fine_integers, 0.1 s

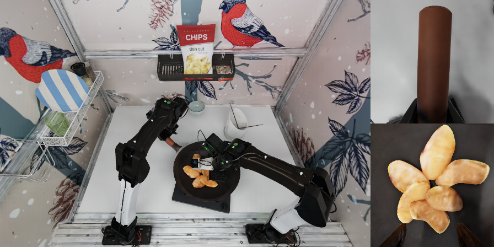R 227 -65 140, 17 19 -97, 98 -4 17, 63. L 392 162 182, 20 29 -94, 80 -60 -2, 31. Camera -119 51 884, 64 0 -77, -1 -100 -1
22720,-6520,13963,-22223,-21624,-4067,6295,39157,16217,18238,-26264,-13026,-4623,3117

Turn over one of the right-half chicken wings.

24989,-6310,13002,-16822,-27144,-2438,6356,39149,16219,18233,-26261,-13040,-4614,2454
